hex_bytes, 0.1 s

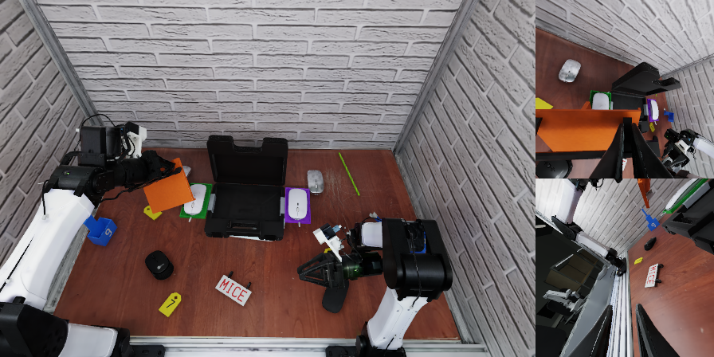R 102 737 295, -99 9 -11, -1 73 68, 31. L -245 574 504, 47 59 65, 81 -59 -5, 11. Camera 881, 1 77 63, 100 -2 0

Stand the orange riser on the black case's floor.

800800800800800800ABD7CD85D7E97AB7F381AFFF
